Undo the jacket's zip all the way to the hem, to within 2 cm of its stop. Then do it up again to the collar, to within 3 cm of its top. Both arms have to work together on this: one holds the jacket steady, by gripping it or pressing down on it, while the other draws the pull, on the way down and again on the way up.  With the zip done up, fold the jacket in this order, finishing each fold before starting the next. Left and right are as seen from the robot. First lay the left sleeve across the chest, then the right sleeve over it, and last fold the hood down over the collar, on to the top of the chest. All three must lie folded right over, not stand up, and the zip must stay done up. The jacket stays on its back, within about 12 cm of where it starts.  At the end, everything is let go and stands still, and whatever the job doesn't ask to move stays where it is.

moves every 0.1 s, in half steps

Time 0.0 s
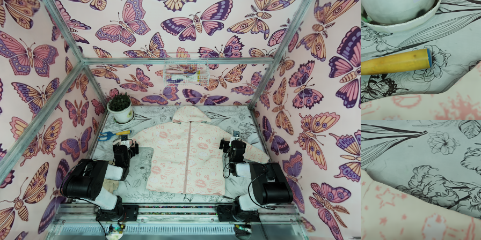C552 R579707375520542589598494481095 L415710369479536591597518516095

R490526488478504503500 L499530475480484489495
R483552478456510505500 L497562449461468476495
R453532496450508507487 L513548441456460467488
R428498516452506509487 L528522447462456464490
R408474533454504508481 L541502450463456461484
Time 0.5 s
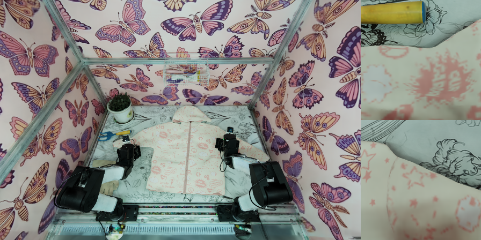C552 R569708378517559579598494483080 L421714364475555580596507525079

R402472535450504507488 L545502442458454461489
R397488538445504507482 L546508433451452459483
R395500539443504505488 L550508426447450458488
R392518538445504505484 L555502426445450458481
R389528534448504501490 L561500427445450457487
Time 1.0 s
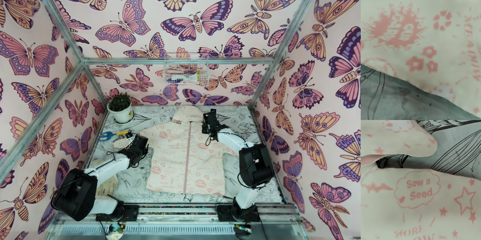C552 R544700396509576564599498488053 L436709359479577560588488547051

R391542532452502500485 L565506425442452455481
R391548534454500502490 L569506424440452456488
R406542534465500501489 L572502427440454454481
R416532534473500502494 L577498430441456453487
R440522523482500502494 L574496435443458453481
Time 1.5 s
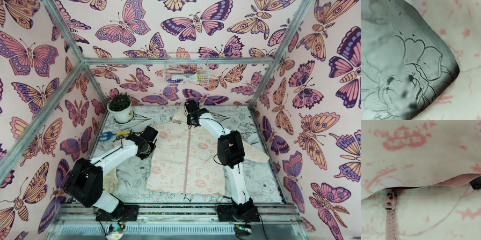C552 R521705409505586551599500490035 L452706353495595531568481571022

R453514519488500502500 L573496439443460453488
R477514501489500499500 L559500469455462457486
R491514492491502497500 L549502495469462461492
R497516484491502497500 L544532495478476476493
R496514487492500496500 L545560488483486486500
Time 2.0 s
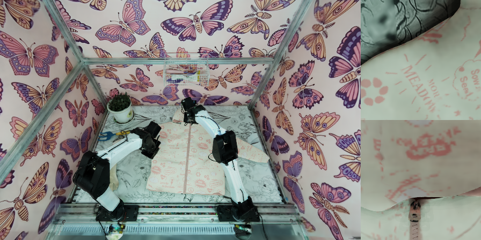C552 R518705412504588548599501490033 L464707351514598513549481585000

R495512491495500497500 L530580482486494496500
R494512494 L513592475484496503500
R494510494 L492580469481498508500
R496506495 L480568464482498510500
L469562447476500516500
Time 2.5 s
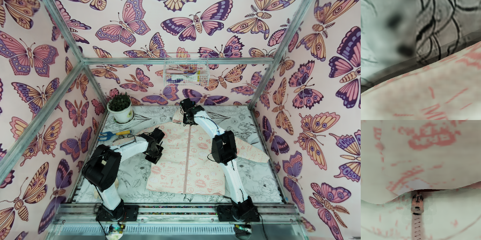C552 R517707410505589546600500490033 L466721348513599507548488587000

L457566430469500520500
R503498503 L445578412462500525500
R503498503 L433598391453502529500
R503498503 L436594394453500529500
L437590398453500529500
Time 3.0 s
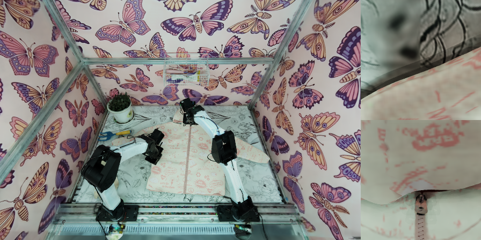C552 R517706410505589546599500490033 L466722348514599507548487587000

L437582400455502531500
L436582401455500531500
L435582399455502531500
L436582401455500531500
L435582399455500531500
L436580401455500531500
R503524518 L436580401455500531500
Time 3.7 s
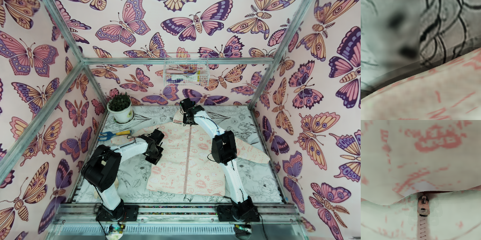C552 R517706410505589546599500490033 L466722348515599507548487587000

R502546535503500501500 L436580401455500531500
R502562539 L435582399455500531500
R506564538 L435580399455500531500
R507550536502500499500 L436582401455500531500
R504536534 L435582399455500531500
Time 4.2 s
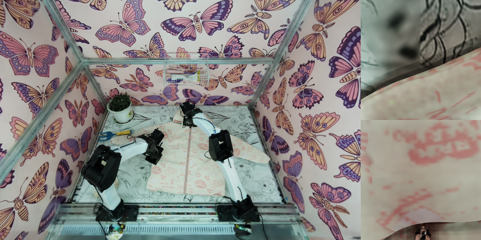C552 R517719416506589545599499488033 L466722348515599507548486587000

R500518527503498503494 L436580401455500531500
R501508516503498501494 L436580401455500531500
R501498510503498501487 L436580401455500531500
R500496506503498501490 L435582399455500531500
R499496504501498502495 L436582401455500531500
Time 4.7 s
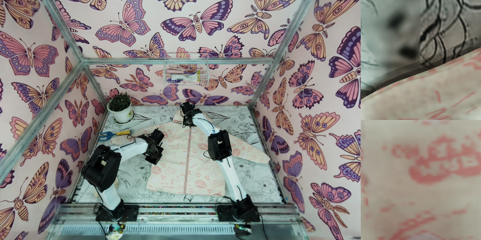C552 R518721418506589545599499488018 L466722347515599507548486587000

R501496504 L436580401455500531500
R501496504 L436580401455500531500
R501500502 L436580401455500531500
R498500501501498502482 L436580401455500531500
R496500499501498502482 L436580401455500531500
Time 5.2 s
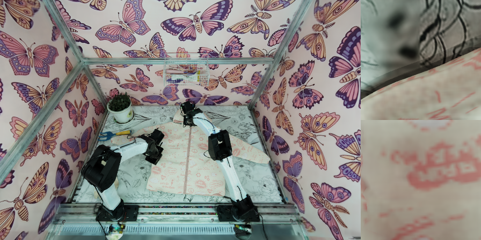C552 R518721418506589546599499488010 L466722348515599507548486587000

R497500499500498500491 L435582399455500531500
R497500499500498500491 L435582399455500531500
R497500499500498500491 L436580401455500531500
R492492513508500504491 L435580399455500531500
R487484525515504508491 L433582399453500531500
R485486492513504507491 L435582399453500531500
R484490461513506507491 L436580401455500531500
R485494417510508505491 L435580399455502531500
R482498380503508503491 L435580399455500531500
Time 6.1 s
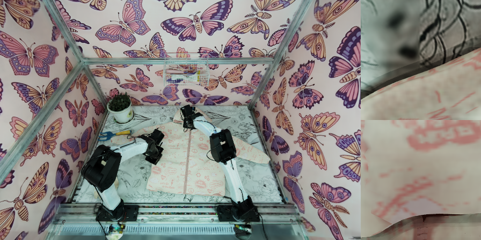C552 R517721411505587549599501489010 L466722347515599507548486587000

R482500361501508502491 L436580401455500531500
R483500357499510503491 L435580399453500531500
R484502354498510501491 L435580399453500531500
R485502352496510501491 L435580399455502531500
R486502347496512501491 L435580399455502531500
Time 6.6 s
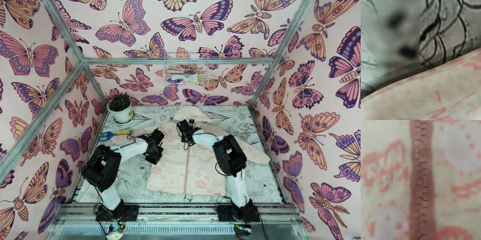C552 R514722384505587549599501488010 L466723347515599507548486587000

R487502345496512501491 L435580399453502531500
R489502344496514501491 L435580399453500531500
R489502344496514501491 L435580399455502531500
R491504344496514501491 L435580399455502531500
R492504341494516502491 L435580399453500531500
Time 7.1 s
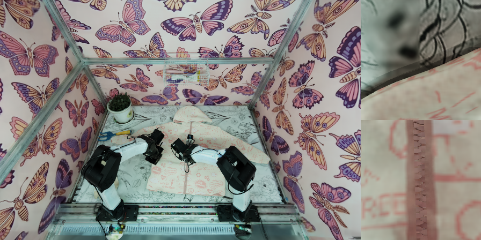C552 R511723359506587549599500487010 L466723347515599507548486587000

R494504340494516502491 L435580399453500531500
R495504342494516502491 L435580399455502531500
R497504342494514502491 L435580399455502531500
R497504344494514502491 L435580399455502531500
R495502349494510502491 L435580399453502531500
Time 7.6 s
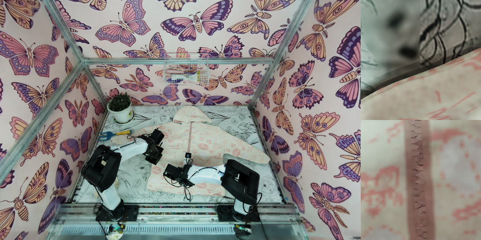C552 R508724327508587549599498486010 L466723347515599507548486587000

R490502354494506502491 L435580399455500531500
R495502376496504501491 L435580399453500531500
R495500395 L435580399453502531500
R492500413496500501491 L435580399455500531500
R487498424496496501491 L435580399455502531500
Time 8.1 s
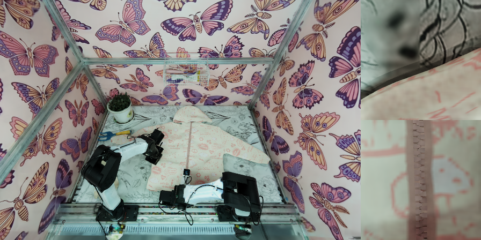C552 R505725306507587549599499487010 L466723347515599507548486587000

R486498450 L435580399453502531500
R490498469 L435580399453500531500
R490496482 L435580399455502531500
R491496486 L435580399455502531500
R491496486 L436580401455502531500
R491496486 L435580399453500531500
